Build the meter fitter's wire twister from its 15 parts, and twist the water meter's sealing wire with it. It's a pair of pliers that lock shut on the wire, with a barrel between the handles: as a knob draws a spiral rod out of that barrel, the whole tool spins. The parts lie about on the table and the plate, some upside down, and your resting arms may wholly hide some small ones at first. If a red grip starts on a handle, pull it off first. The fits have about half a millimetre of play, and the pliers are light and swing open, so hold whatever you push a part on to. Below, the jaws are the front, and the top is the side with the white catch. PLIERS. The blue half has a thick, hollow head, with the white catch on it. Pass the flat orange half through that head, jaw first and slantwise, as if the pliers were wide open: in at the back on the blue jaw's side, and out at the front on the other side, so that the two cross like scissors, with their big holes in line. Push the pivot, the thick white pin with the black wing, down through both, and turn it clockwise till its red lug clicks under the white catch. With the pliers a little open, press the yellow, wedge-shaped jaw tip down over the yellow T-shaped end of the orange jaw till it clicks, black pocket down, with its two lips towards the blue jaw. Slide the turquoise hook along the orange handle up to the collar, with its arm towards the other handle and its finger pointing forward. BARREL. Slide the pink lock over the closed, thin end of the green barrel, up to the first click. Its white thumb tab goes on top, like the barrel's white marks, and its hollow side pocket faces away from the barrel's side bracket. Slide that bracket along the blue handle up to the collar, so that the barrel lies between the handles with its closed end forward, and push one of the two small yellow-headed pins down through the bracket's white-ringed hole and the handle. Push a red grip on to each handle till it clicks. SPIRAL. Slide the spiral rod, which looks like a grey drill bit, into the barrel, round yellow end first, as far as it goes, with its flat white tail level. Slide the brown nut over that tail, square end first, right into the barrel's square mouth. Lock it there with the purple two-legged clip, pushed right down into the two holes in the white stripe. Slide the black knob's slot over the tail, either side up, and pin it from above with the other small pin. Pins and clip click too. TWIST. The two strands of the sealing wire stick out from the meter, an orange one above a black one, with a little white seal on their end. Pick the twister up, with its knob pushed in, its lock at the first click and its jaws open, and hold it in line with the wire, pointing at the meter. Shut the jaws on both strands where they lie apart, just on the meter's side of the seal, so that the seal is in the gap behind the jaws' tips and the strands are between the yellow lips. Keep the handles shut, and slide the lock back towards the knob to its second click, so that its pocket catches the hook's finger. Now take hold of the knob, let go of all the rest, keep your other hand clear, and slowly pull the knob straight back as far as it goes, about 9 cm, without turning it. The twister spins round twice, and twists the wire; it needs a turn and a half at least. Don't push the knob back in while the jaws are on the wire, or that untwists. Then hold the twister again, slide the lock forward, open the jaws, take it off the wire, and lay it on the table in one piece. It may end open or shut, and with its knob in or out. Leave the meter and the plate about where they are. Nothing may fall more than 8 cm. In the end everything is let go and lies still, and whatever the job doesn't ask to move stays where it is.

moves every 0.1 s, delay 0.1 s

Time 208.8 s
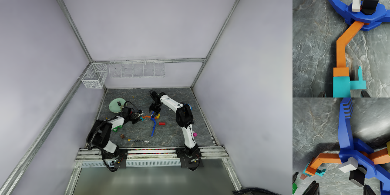C552 R515706358466592482586523454048 L483714350564570531541503409036

R513481500517473514500 L500499499
R513482499518473514500 L499499498499500501500
R513483499519474514500 L497494496498500501500
R513483498519474514500 L495489494497501502500
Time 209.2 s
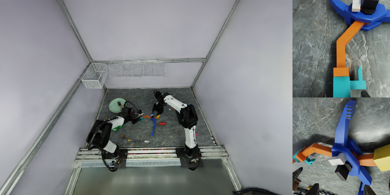C552 R520705357461591483591535478048 L483714350564570531541503409036

R513484498519474514500 L487482491497500502500
R512484498520474514500 L480474490498500503500
R512486496520474513500 L483476498495499507500
R511487496521474513500 L492484504490499511500
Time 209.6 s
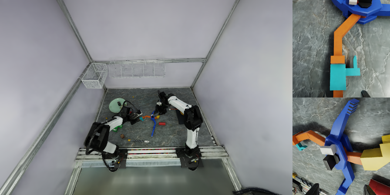C552 R526704355456589485589545504048 L479710348561573529543500410036

R511487496522474513500 L504493508486499515485
R511488495522475513500 L509504507483499519485
R511489495522475513500 L512509501481499522491
R510490495522475513500 L510509500482498523500
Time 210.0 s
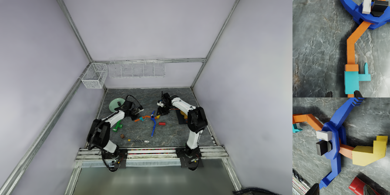C552 R531704353451586487581550530048 L483707355550584521542497409021

R510491494523476513500 L508506498483497524500
R509492493523476513500 L507506496484497525500
R509492492524476512500 L506505493486498526500
R508492493524476512500 L504505490487499527500
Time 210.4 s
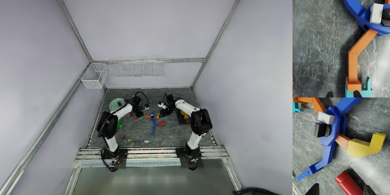C552 R536705351446584490568550554048 L490708359531594510543495410021

R508494492524476512500 L503504488488500528500
R508495492524477512500 L503502488489501528500
R508497491525477511500 L502501488492501524500
R507497490525477511500 L499500487493501520500
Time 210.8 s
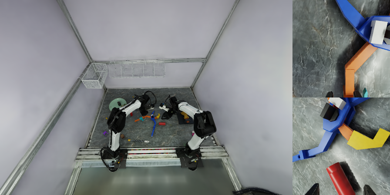C552 R541707347442581493548542577048 L498710359509600503541499409021

R507497490526477511500 L493499488495500513500
R507497490526478511500 L492498491496499508500
R506498489526478511500 L491498492497499506500
R505498490525479510500 L493498493497499505500
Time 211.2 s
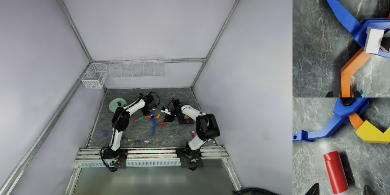C552 R544709344438578496532530590048 L498710359503600502541500409021

R502496493521484509500 L494498493497500504500
R501496494519487508500 L494497493497500504500
R500496494517488507500 L495497494497500504500
R501497493515489507500 L495498494497500504500
